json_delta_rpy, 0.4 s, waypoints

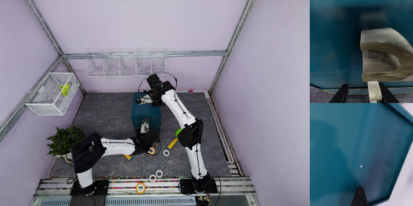R 447 -49 234, 41 24 -88, 86 21 46, 0. L 332 2 107, 91 5 -41, 1 -100 -9, 45. Camera -115 -65 899, 64 0 -77, -1 -100 -1

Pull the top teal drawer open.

{"right": {"position": {"x": -2.0, "y": -0.7, "z": -5.9}, "rotation": {"roll": -0.9, "pitch": 1.7, "yaw": 0.0}}, "left": {"position": {"x": -37.5, "y": -7.0, "z": 45.8}, "rotation": {"roll": -3.2, "pitch": -2.0, "yaw": 0.0}, "grip": 0.50}}
